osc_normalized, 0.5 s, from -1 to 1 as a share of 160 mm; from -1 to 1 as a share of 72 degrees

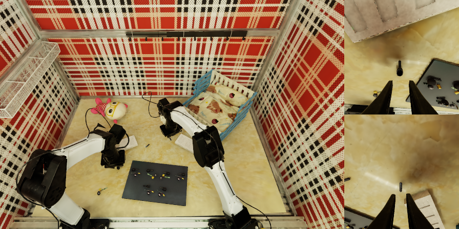R 435 -45 40, 9 5 -99, 49 -87 0, 21. L 258 211 45, -1 1 -100, 14 -99 -1, 31. Camera -118 -56 885, 64 0 -77, 0 -100 0

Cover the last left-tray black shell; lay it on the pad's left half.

[0.011, 0.006, -0.106, 0.003, -0.005, -0.009, 0.53, 0.026, 0.011, -0.078, 0.001, 0.001, 0.008, 0.32]
